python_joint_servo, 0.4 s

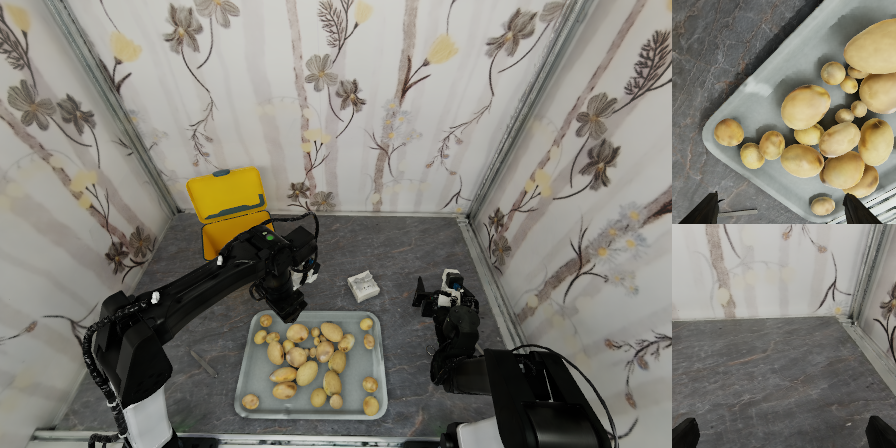R joints -2 87 12 67 4 0, 366 -327 131, 98 -10 -15, -10 -100 1, 95. L joints -39 110 100 -81 2 3, 279 77 146, -2 1 -100, -69 -73 1, 72. Camera -44 -50 803, 68 0 -73, 1 -100 1
right.servo_j([-0.034, 1.524, 0.209, 1.170, 0.065, -0.002])
right.gripper.move(0.095)
left.servo_j([-0.677, 1.921, 1.748, -1.415, 0.033, 0.061])
left.gripper.move(0.072)

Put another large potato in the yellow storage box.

left.servo_j([-0.702, 1.933, 1.684, -1.337, 0.032, 0.034])
left.gripper.move(0.073)
